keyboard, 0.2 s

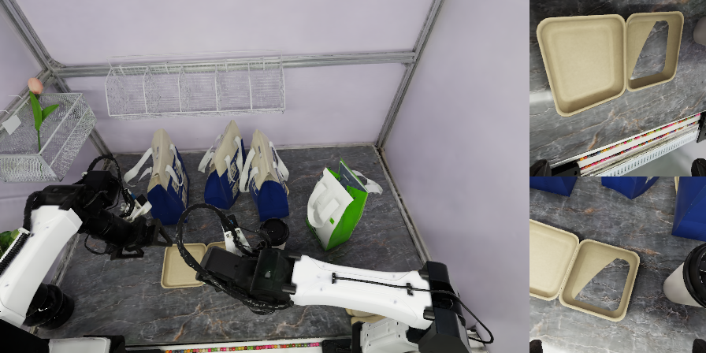R -71 619 268, -25 75 62, 92 -1 39, 94. L -291 632 301, 46 89 3, 88 -46 7, 94. Camera 824, -1 77 64, 100 2 0

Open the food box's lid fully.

esc
